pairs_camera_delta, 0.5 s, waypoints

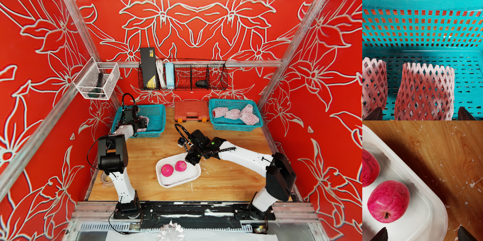R 48 193 827, -40 35 85, 47 -72 52, 71. L -287 11 1019, -1 -13 99, 100 -5 0, 80. Camera 875, -1 -64 -77

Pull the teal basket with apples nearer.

R: position x=+73 y=-40 z=+16 rotation rx=+1.9 ry=+1.5 rz=-9.0 grip=-11 | L: position x=+1 y=-29 z=-68 rotation rx=+1.9 ry=-0.3 rz=+0.1 grip=+10
